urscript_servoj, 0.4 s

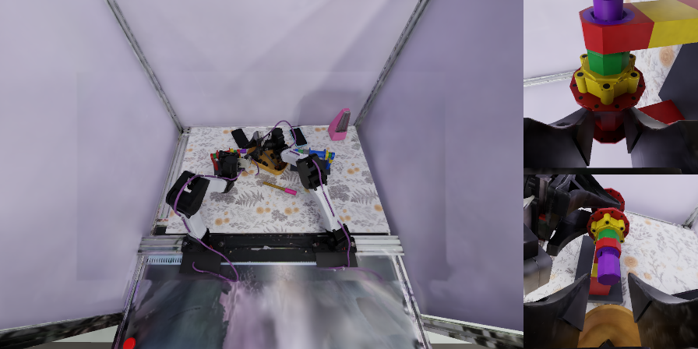R joints 27 150 113 37 -73 -12, 466 120 116, -19 98 0, 96 19 20, 48. L joints -25 102 41 42 -34 78, 441 240 125, 95 18 -27, -26 -6 -96, 34. Camera -174 11 958, 51 2 -86, 1 -100 -2
servoj([0.4765, 2.6237, 1.9644, 0.6444, -1.2790, -0.2084]) # right
rq_move(116) # right
servoj([-0.4282, 1.7799, 0.7093, 0.7282, -0.5934, 1.3647]) # left
rq_move(157) # left

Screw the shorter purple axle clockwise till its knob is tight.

servoj([0.4782, 2.6110, 1.9668, 0.6466, -1.2833, -0.2066]) # right
rq_move(255) # left
